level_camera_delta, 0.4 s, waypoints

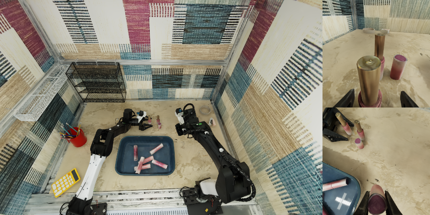R 127 734 483, -24 80 55, 92 0 39, 24. L -67 885 627, 98 17 13, 13 -3 -99, 68. Camera 911, 1 75 66, 100 -2 0

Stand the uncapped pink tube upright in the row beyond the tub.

R398504548500500500476 L446409500504496505501
